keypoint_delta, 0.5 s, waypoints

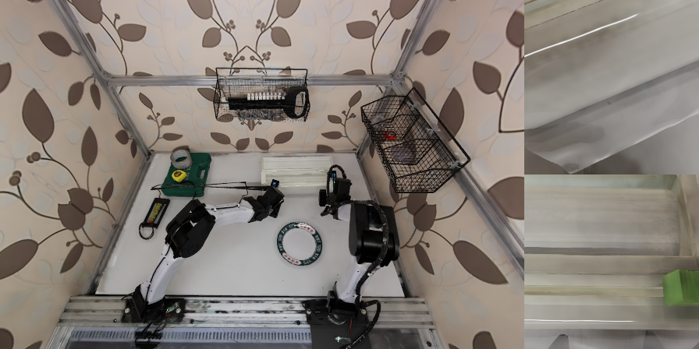R 275 841 561, -1 66 75, 100 0 2, 41. L 28 867 524, 21 76 62, 93 5 -37, 28. Camera 881, -1 78 62, 100 1 0

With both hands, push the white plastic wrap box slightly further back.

R508506530497506496506508493 L505492554507483515515487511
